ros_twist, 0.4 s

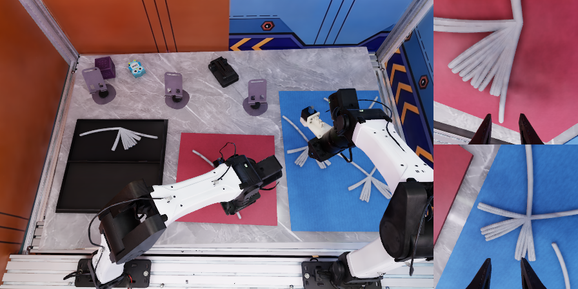R 335 -268 76, 11 12 -99, 50 -87 -5, 33. L 189 -31 45, -2 2 -100, 48 -88 -3, 31. Camera 18 4 863, 40 3 -92, 1 -100 -2

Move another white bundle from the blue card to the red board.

right_twist: {linear: {x: 0.018, y: -0.036, z: -0.011}, angular: {x: -0.08, y: 0.03, z: -0.05}}
right_gripper: {position: 0.035}
left_twist: {linear: {x: 0.001, y: 0.000, z: -0.001}, angular: {x: 0.00, y: 0.00, z: 0.00}}
left_gripper: {position: 0.032}
